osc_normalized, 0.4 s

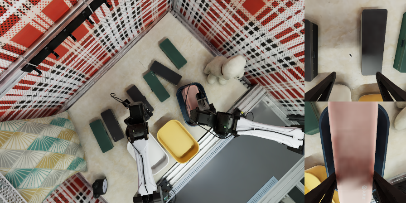R 210 -207 102, 24 -11 -97, -44 -90 0, 74. L 423 48 82, 25 -5 -97, -13 -99 1, 87. Camera 400 -42 882, 2 -2 -100, -69 -72 0

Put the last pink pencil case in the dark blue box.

[-0.005, 0.004, -0.165, 0.000, 0.000, 0.000, -0.32, 0.056, -0.180, -0.022, 0.001, -0.002, 0.018, -0.99]
